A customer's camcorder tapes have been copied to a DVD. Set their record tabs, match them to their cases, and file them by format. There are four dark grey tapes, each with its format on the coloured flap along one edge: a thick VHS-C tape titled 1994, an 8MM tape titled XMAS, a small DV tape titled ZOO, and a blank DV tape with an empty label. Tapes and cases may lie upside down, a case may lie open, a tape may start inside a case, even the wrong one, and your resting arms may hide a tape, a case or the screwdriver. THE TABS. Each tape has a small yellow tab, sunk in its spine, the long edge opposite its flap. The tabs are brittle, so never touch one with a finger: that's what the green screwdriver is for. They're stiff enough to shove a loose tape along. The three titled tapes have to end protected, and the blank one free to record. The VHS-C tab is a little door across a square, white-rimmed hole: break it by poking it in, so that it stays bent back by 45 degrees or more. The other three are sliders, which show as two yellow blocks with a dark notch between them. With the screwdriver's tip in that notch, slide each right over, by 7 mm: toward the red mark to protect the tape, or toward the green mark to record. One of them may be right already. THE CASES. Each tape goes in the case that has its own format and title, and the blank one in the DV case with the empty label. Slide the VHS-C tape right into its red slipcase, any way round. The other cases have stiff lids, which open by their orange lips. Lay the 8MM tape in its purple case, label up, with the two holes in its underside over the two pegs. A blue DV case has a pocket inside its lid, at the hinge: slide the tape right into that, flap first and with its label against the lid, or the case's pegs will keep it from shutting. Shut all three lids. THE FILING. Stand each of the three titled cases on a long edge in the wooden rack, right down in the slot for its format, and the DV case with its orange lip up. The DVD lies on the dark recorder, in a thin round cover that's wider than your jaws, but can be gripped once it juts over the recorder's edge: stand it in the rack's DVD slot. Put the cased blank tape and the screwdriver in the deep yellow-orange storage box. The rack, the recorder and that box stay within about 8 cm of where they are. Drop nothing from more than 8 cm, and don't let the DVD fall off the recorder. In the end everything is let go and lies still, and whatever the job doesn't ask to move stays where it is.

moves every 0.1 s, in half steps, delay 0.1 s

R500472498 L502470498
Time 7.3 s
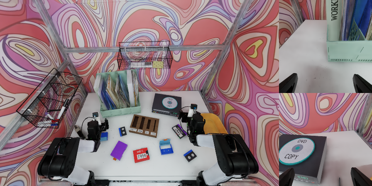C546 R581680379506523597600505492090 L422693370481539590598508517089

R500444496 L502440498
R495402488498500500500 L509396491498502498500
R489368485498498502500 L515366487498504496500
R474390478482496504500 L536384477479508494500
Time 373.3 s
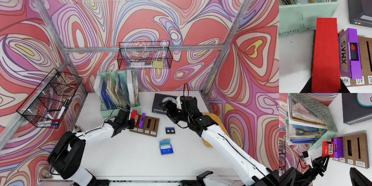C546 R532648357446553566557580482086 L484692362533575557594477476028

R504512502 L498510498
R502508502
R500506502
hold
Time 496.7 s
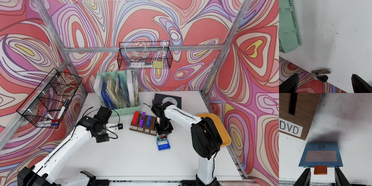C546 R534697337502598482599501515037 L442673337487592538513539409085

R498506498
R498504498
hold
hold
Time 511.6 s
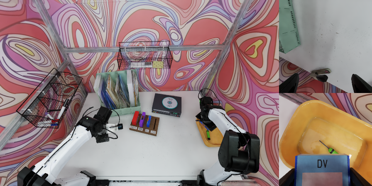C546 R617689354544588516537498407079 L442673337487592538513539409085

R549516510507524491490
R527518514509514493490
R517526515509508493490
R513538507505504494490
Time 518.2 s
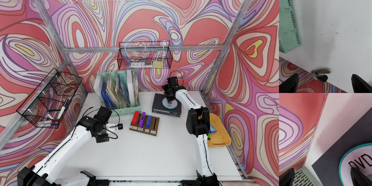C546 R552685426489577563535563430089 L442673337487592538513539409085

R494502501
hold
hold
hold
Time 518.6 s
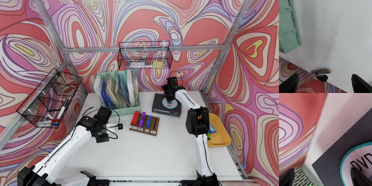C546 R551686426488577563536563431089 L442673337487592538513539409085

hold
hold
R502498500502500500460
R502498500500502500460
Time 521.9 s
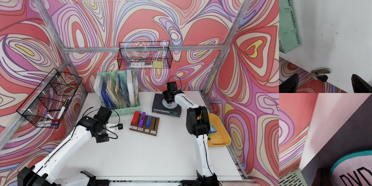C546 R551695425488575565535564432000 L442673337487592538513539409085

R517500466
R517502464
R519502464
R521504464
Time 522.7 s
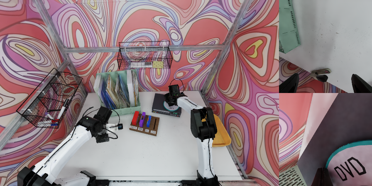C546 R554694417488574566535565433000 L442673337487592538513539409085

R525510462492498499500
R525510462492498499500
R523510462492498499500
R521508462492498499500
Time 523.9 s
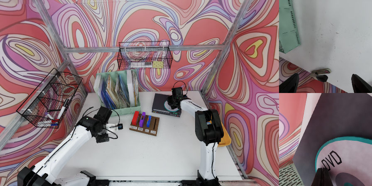C546 R558693410489575566535565432000 L442673337487592538513539409085

R505508490
R501508492
R500508496
R500506496
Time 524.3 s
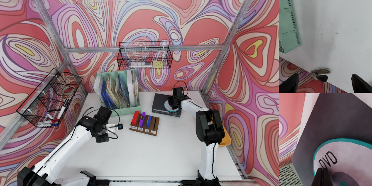C546 R559693409488576564536564432000 L442673337487592538513539409085

R500506496
R500506496
R500506496
R500506496
R500506496
R500506496
R500506498
R500506498
R500506498
R500506498
R500504498
R500504500
R500504500
R500494500
R500484500
R505476510500508504500
R508468517499514508500
R513466537499526516500
R517462557504534522500
R521464574508542527500
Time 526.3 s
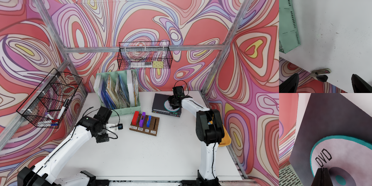C546 R559693408489579560530560426000 L442673337487592538513539409085

R521468576509544529500
R518478571510542525500
R514482565512536521500
R508482549513526515500
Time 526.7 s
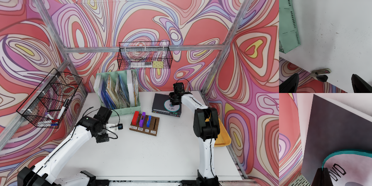C546 R562693415491580559509560420000 L442673337487592538513539409085

R506476544515516509500
R505472538514512505500
R505472538516508503500
R505472538516506503500
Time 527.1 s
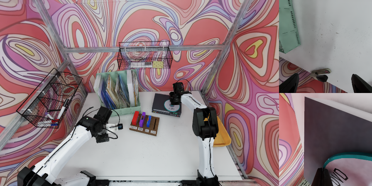C546 R562694416492581558501559419000 L442673337487592538513539409085

R505472540516506503500
R503472538516506503500
R503474530514504501500
R500482518510502501500
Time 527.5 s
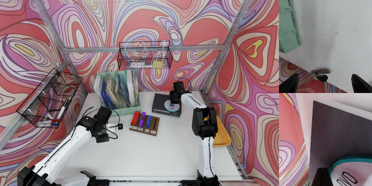C546 R563692419493578562498562421000 L442673337487592538513539409085

R499490510506500499500
R498496504
hold
hold
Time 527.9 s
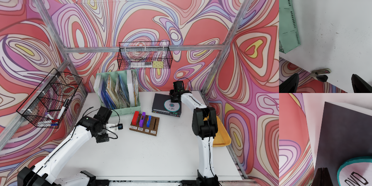C546 R563690421493576564498564424000 L442673337487592538513539409085

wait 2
R494506497
R490510497
R488514497
R492520495498498500500
R491528493
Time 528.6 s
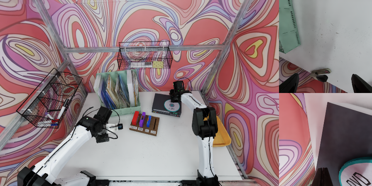C546 R563690422494575565498565424000 L442673337487592538513539409085

R489530491
R489538487
R487540487494498501500
R487538485494498501500
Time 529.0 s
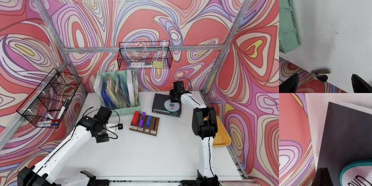C546 R563691422494575566497566425000 L442673337487592538513539409085

R487532487
R487526487
R487522489
R487524487
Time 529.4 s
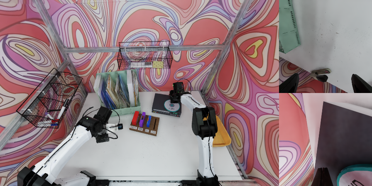C546 R563692422494575566497566425000 L442673337487592538513539409085

R487524487494498501500
R489520489
R493512493
R498504496
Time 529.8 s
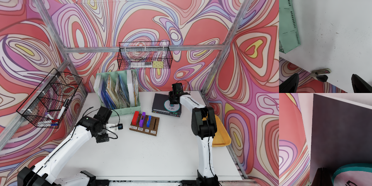C546 R562694421493576565498565424000 L442673337487592538513539409085

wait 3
R502504498
R500508496
R502512496
R501516494
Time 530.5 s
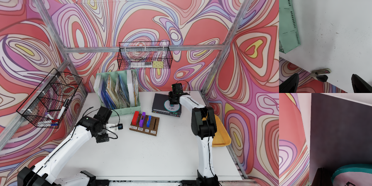C546 R562695421493575566498566425000 L442673337487592538513539409085

R501516486
R502516478
R501516470492500499500
R503516464490498499500
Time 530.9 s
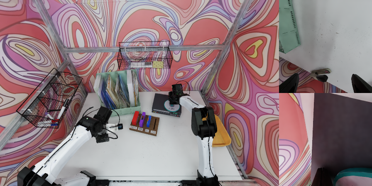C546 R562695422493572569497569427000 L442673337487592538513539409085

R503518460488498497500
R502516456488500497500
R502516454486500497500
R502518454486500497500
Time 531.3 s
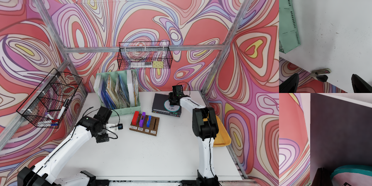C546 R562695420493572569497569428000 L442673337487592538513539409085

R503518460486498497500
R501518464486498497500
R501518468486498497500
R501518468484498497500
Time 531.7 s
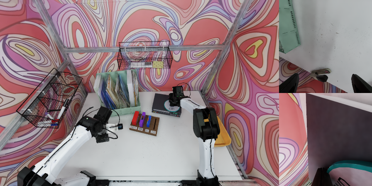C546 R562695419493571570497570428000 L442673337487592538513539409085

R501518468484498497500
R501518468484498497500
R502516472486500497500
R502516474488500499500
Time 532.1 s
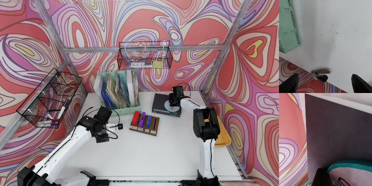C546 R562695417493573568497568427000 L442673337487592538513539409085

R500516480490500499500
R501516486492500499500
R501516490492500499500
R501516492492500499500
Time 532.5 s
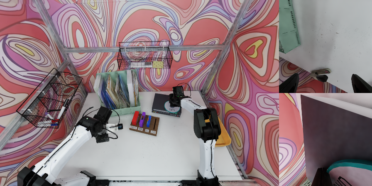C546 R562695416493574567498567426000 L442673337487592538513539409085

R501516492492500499500
R501514486494500499500
R500514482494500499500
R500516476494500499500
R500514476
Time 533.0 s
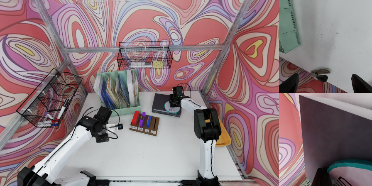C546 R562695415493574567498567426000 L442673337487592538513539409085

R502514478
R502514480
R502514480
R502514480
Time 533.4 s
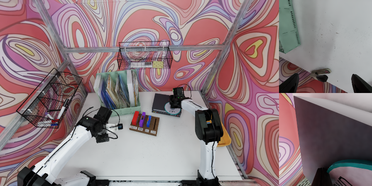C546 R562695412493575566498566425000 L442673337487592538513539409085

R501514486
R501512492
R502512496
R500512496
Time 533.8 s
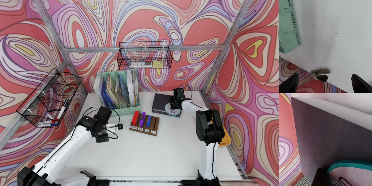C546 R562695410493575566498566425000 L442673337487592538513539409085

R502514496
R502514496
R502512496
R502512496
R500498502 L519494528511490493460
R501486506498500500500 L539488557521480488460
R499462510 L569478596536462475470
R500440518502500500500 L591466625549450466490
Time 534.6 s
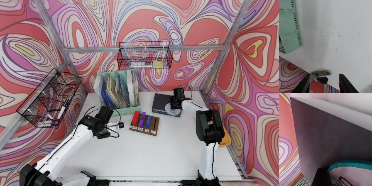C546 R562695409493576565498565424000 L445674340487591540517541411043

R504420518508498499500 L606456637558440453495
R508400519518494496500 L615450641563434444500
R509378507527488492500 L624448636563432434500
R509352493535482489500 L630446629564432426500
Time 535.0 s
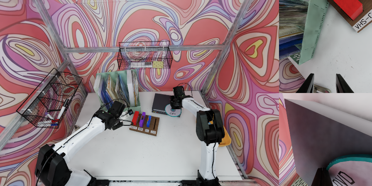C546 R562694405494582557501557418000 L461672358492582557545554429036

R511324469545474482500 L639446618561432416500
R514310453550468478500 L642444610560434408500
R516314434552464471500 L649442597557436399500
R518322426553462467500 L650444585557438393500
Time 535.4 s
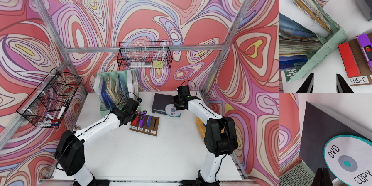C546 R564678393493578562517562423000 L484669373499567574578547459036

R519344416553460463500 L651446569552442385500
R518360410553460459500 L650450557548446381500
R517382424549466464500 L642452540544452378500
R515394440547470466500 L637454528539454374500
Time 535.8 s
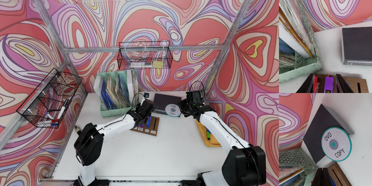C546 R566662370491570571544566440000 L512668382509547588599502489036

R510414481540482478500 L629460511535460372500
R507428509535490487500 L625466501531464371500
R503434530530496493500 L615474488525468369500
R503434534530498497500 L609480478523470368500
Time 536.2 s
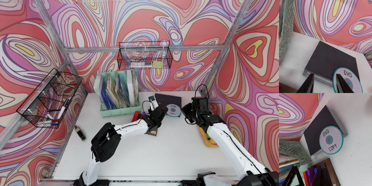C546 R567660364491567573555565447000 L534668381516528595586450501036

R501432536530500499500 L598488467519474368500
R501432536530500501500 L591496458514478366500
R501432536530500501500 L580524451511484371500
R501434532528500504500 L574548447509486373500
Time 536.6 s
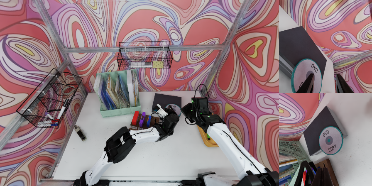C546 R567659364492566574556565449000 L550670375519513597550413502036

R500440528524502504500 L545590464506490403500
R500452520520502502500 L520620480504492431500
R499468512514500503500 L497612494502492458500
R501484506506500501500 L484592505504492472500
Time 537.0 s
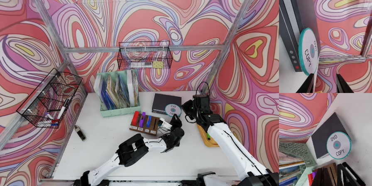C546 R567652368491559580556570455000 L559687368520505598512401502036

R500496502 L487542507504494478500
L491506507504494482500
R498506500 L493492507505496486500
R498506500 L493492507503496490500
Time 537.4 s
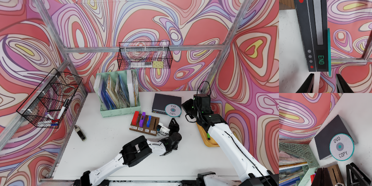C546 R567650368491557582556571457000 L558696368519503598505400502036

R498506500 L495498506503496492500
R498506498 L493500507501496494500
R498506498 L495502506502496496500
R498506498 L494508505
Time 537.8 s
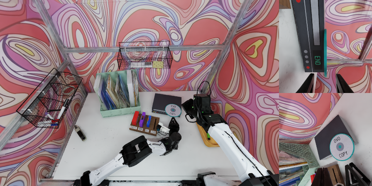C546 R567650368491556582556571457000 L558694368518501598502400501036

R500506500 L498510502
R500506500 L500508500
R500506498 L500504500
R502506498
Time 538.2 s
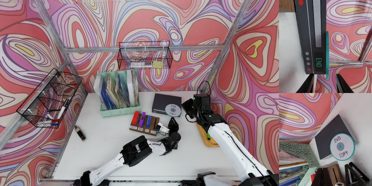C546 R567650368490557582556571457000 L557695368517501599501400501036

R502506498
R500504500
hold
hold
hold
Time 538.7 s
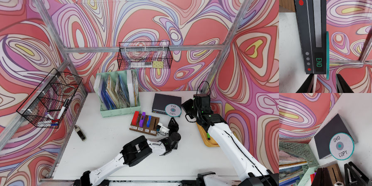C546 R567651368490557581556571457000 L557695368517501599501400501036

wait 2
L507496513
L513492529
L513492539
L512504543
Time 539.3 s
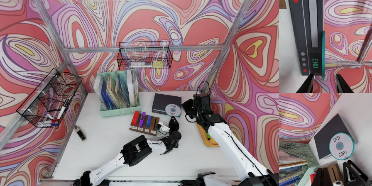C546 R567651368490557581556571457000 L558692371516499599499400499036

L510518541497502506500
L513524539497504508500
L512524523497504508500
L509522509497504506500
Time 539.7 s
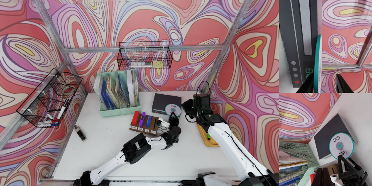C546 R567651368490557581556571457000 L559692378515499599498400499036

L508518499497504506500
L508514495496504504500
L508512495496504504500
L508512495
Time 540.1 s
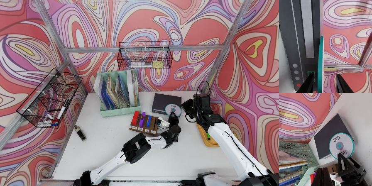C546 R567651368490557581556571457000 L559693379515500599500400500036

L508508495
L506506495
L504504498
hold
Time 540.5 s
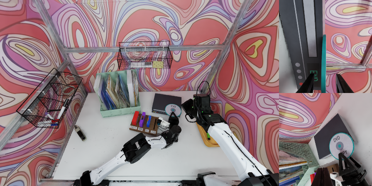C546 R567651368490557581556571457000 L559694379516501599501400501036

hold
hold
L500500500502500500464
L500500500502500500464
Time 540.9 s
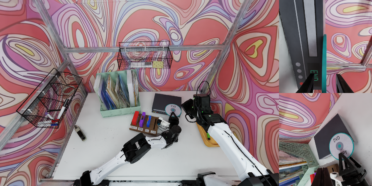C546 R567651368491557581556571457000 L560694379516501599501400501024

L500500500502500500486
hold
hold
hold
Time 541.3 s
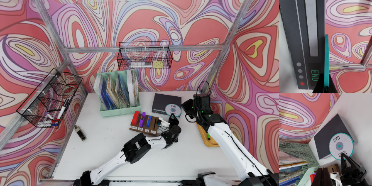C546 R567651368491557581556571457000 L560694379516501599501400501004

hold
hold
hold
hold
